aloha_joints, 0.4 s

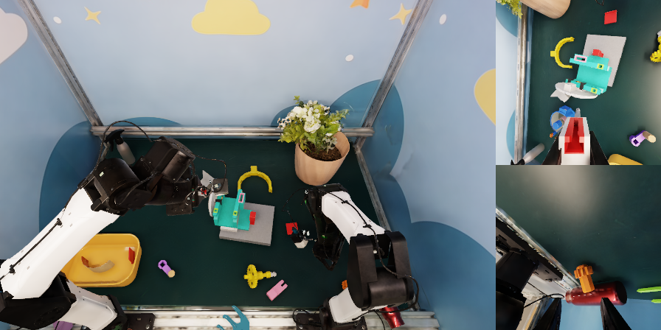R joints 8 89 59 -85 11 -52, 162 -320 97, -39 -25 -89, 83 -50 -23, 41. L joints -48 87 110 -77 -6 44, 247 57 343, 48 -37 -80, -87 -9 -48, 22. Camera -117 -63 898, 63 0 -77, 0 -100 0
[-0.839, 1.513, 1.928, -1.344, -0.102, 0.768, 0.23, 0.132, 1.553, 1.029, -1.483, 0.192, -0.914, 0.42]

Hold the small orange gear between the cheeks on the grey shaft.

[-0.636, 1.534, 1.903, -1.418, 0.177, 0.594, 0.00, 0.064, 1.626, 0.919, -1.431, 0.399, -1.221, 0.42]
